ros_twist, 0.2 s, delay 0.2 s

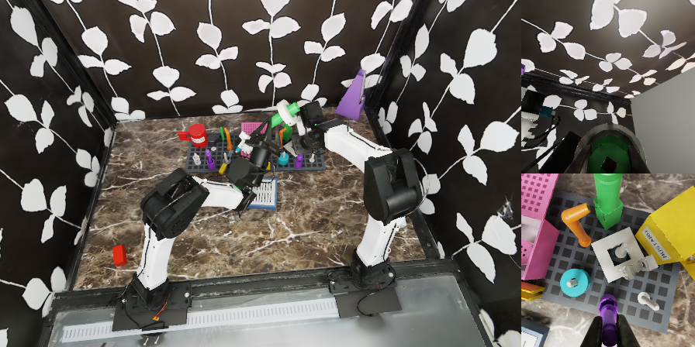R 439 -186 124, 52 10 -85, 17 -99 -1, 11. L 403 -72 287, 81 -41 42, -10 61 79, 28. Camera -160 3 880, 55 -4 -84, -9 -100 -1

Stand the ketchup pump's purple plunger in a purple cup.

right_twist: {linear: {x: 0.000, y: 0.001, z: -0.020}, angular: {x: 0.00, y: 0.00, z: 0.00}}
right_gripper: {position: 0.000}
left_twist: {linear: {x: 0.000, y: 0.000, z: 0.000}, angular: {x: 0.00, y: 0.00, z: 0.00}}
left_gripper: {position: 0.000}
